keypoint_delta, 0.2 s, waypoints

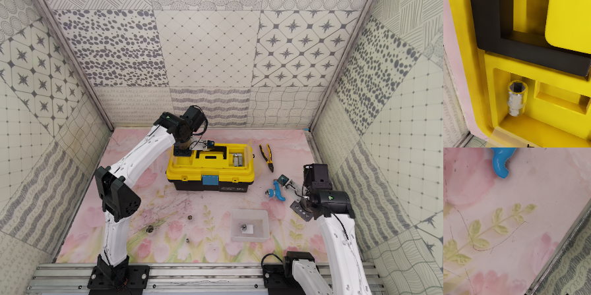R 291 677 327, 20 89 42, 67 -44 60, 54. L -151 654 554, -14 88 45, -2 45 -89, 16. Camera 873, 0 76 65, 100 0 0

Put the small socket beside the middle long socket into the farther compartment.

R500500500503498503497502498 L502510502499495512498510484
